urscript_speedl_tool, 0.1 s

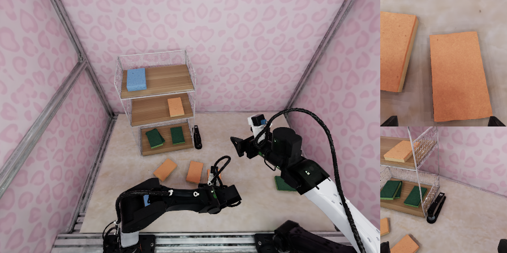R 196 553 422, -44 35 82, 88 0 47, 92. L 93 831 332, 6 75 66, 100 0 -9, 77. Camera 894, -1 77 64, 100 1 0

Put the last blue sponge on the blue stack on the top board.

speedl(in_tool([0.000, 0.000, 0.000, 0.00, 0.00, 0.00]), a=5) # right
rq_move(0) # right
speedl(in_tool([-0.011, -0.133, -0.059, -0.15, -0.24, 0.27]), a=5) # left
rq_move(41) # left
